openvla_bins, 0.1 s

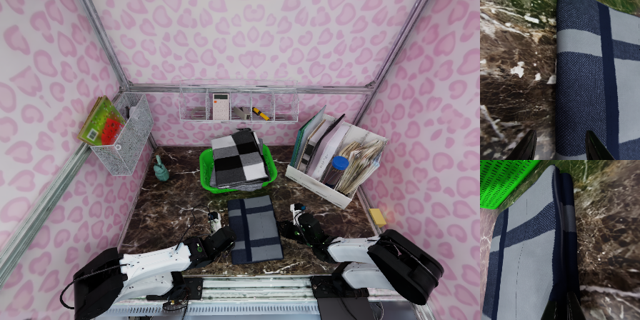R 172 284 879, -57 -6 82, 75 37 55, 9. L -53 313 830, 28 5 96, 91 -34 -25, 45. Camera 882, -1 -65 -76

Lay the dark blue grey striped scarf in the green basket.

128 128 128 128 129 128 0 127 128 128 127 128 128 126
